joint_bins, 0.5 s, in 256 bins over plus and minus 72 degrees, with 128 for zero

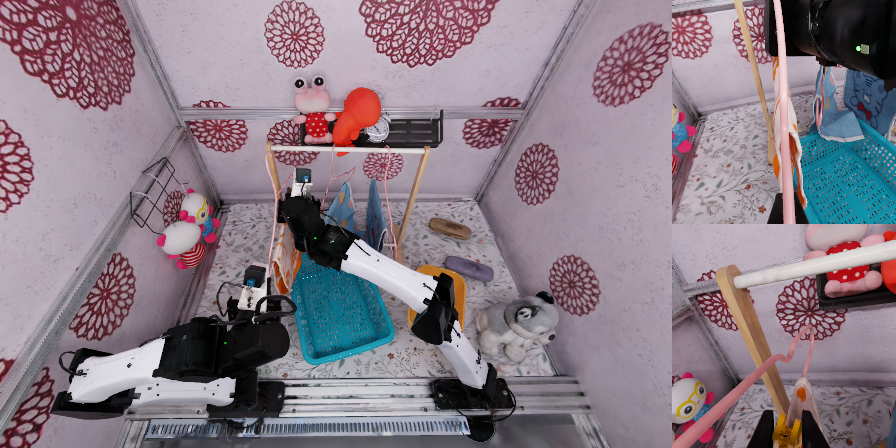R joints 59 130 136 -15 43 22, 413 173 386, 96 26 -11, 23 -94 -25, 18. L joints -83 41 62 -73 -68 -43, 167 213 344, 95 -12 -28, -15 -98 -12, 3. Camera -129 63 896, 64 0 -76, -1 -100 0

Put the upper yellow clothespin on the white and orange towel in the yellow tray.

127 126 130 122 126 127 37 131 120 124 137 133 128 0
